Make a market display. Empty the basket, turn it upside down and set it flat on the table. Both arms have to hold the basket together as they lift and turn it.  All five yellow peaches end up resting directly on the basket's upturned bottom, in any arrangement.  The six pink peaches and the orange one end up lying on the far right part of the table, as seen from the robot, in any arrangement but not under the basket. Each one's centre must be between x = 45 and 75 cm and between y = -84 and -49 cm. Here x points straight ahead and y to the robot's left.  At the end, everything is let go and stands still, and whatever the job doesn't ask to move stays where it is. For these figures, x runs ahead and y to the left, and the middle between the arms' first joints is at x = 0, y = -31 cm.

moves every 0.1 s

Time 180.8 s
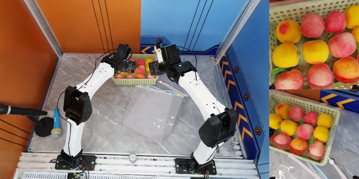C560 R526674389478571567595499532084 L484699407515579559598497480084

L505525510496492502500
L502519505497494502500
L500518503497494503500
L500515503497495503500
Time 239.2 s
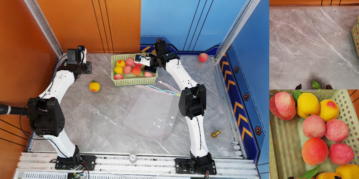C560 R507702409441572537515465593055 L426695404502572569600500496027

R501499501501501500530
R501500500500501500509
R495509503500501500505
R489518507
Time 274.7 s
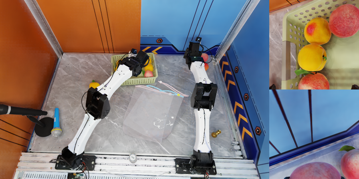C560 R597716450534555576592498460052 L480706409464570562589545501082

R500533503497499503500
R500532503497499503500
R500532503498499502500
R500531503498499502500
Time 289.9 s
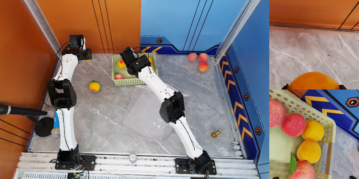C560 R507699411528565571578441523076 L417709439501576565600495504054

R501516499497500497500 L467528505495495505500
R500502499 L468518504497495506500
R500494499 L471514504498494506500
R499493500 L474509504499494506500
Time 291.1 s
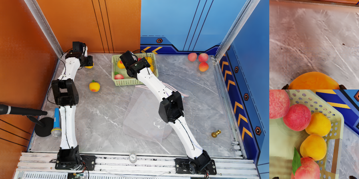C560 R507703411529566569576440525076 L415727439503583556600495503054

R499492501 L475500504501494507500
R499494501 L475501504501494507500
R499496501 L476501504501494507500
R499498501 L475500504501494507500
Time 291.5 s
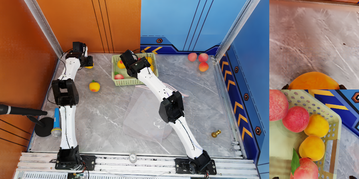C560 R507702411529566570576440525076 L415728439503583555600495503054

L475500504501494507500
L475500504501494507500
L475500503501494507500
R500502500 L475500503501494507500
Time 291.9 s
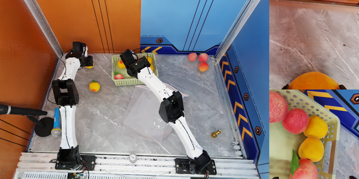C560 R507701411528565570577441524076 L415728439503583556600495503054

R500503500 L477500502501495507500
R500504500 L479500501501495506500
R501504499 L482501500500495506500
R501505499 L486501499500496505500
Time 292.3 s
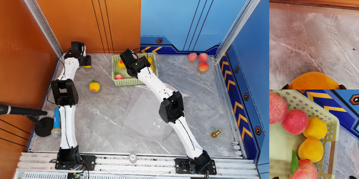C560 R507700411528565571577441524076 L411727440499582557600497505054

R501505499 L492502499499497503500
R501505499 L497502499
R501505499 L501502499
R501505499 L503501498
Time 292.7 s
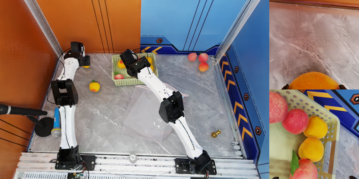C560 R507701411529565570577440524076 L408728440495582557600501508054

R500503500 L503500498
L503500498
L503500498
L503500498
L503500498
L502500498
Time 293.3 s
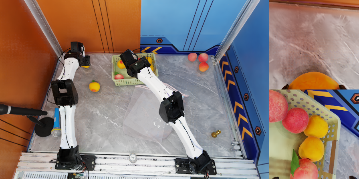C560 R507701411528565570577440524076 L408728440495582557600501508054

L502501498
R501503499 L502501498
R501505499 L502500498
R501505499 L502501498
R501505499 L502501498
R501505499 L502501498
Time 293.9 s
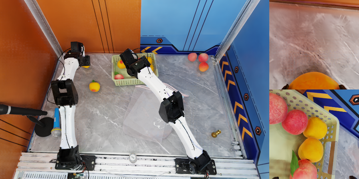C560 R507700411528565571577441524076 L408728440495582557600501508054

R505513505498501500495 L502499499499501499534
R508521511498501501495 L502498499499501499534
R512530518498501502494 L502496501501501500519
R515541525497501502500 L501491507504501500500
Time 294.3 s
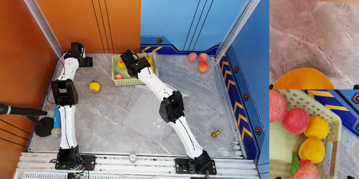C560 R508704413529566570577441524071 L409730437495585552600501508087

R518547529496502503500 L501481506505501500500
R517547530496502503500 L502470505506501500500
R513539527498501504500 L502460503506501500500
R509529523499500504500 L502449503508501500500
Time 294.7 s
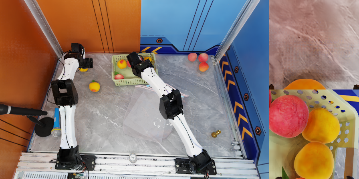C560 R515718420531569566578442524070 L409731435495587549600501508087

R506524518499499504500 L502433506511501500500
R504521517501499504500 L501419510515501501500
R503516511500499503500 L501427512515501501500
R504517511 L510427509516501501500
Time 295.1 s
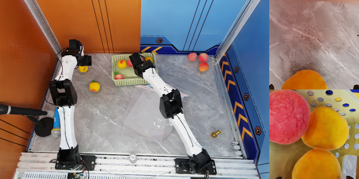C560 R517723423529570565579444525070 L409721434495586551600501508087

R505519513 L518430504515501501500
R504520511 L517439503513501501500
R504519508 L527445502515501501500
R502514506 L535455499515500500500
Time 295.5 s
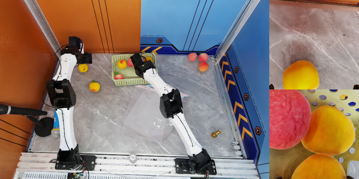C560 R518726425529570565579444525070 L413714429494585552600502507087

R501507506 L541462494515500500500
R500506506 L543458499518500500500
R500506506 L541455502521499500500
R501505505 L539454502522498499500
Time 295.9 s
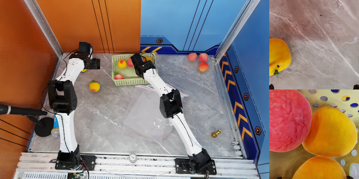C560 R518727426529570566579444525070 L427715420494585553600504505087

R501504503 L526455509520497499500
R500502501 L526456509520497498500
L530458507520498498500
L537462498518498498500
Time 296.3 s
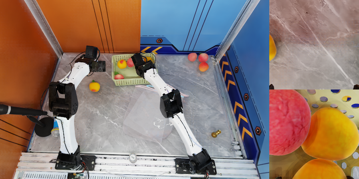C560 R518728426527570566580445525070 L435714416493582557600504506087

L528459504517498498500
L532457506518499497500
L532459503519498497500
L534463498518497497500
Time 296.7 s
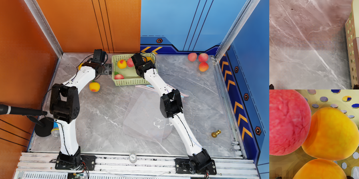C560 R518728426527570566580445525070 L444713412493579560600505505087

L527462502517497497500
L528461506517498496500
L522461507516498496500
L519463506515497496500
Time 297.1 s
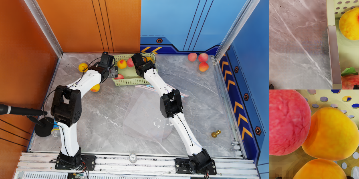C560 R518728426527570566580445525070 L453712407492577564600506505087

L517463506515498496500
L516464507515498496500
L516464507514499495500
L515464509514499495500
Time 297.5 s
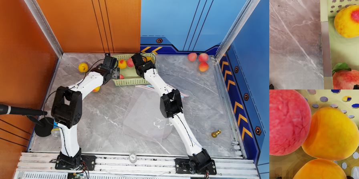C560 R518728426527570566580445525070 L456712405492575565600506505087

L514464509513498495500
L514464508513498495500
L514465508513499495500
L511465509513499495500
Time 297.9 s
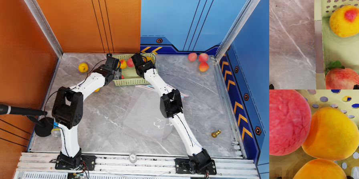C560 R518728426527570566580445525070 L459712404491575566600506506087

L508465510512499495500
L507465511512499495500
L507466512512499495500
L507465511512499495500
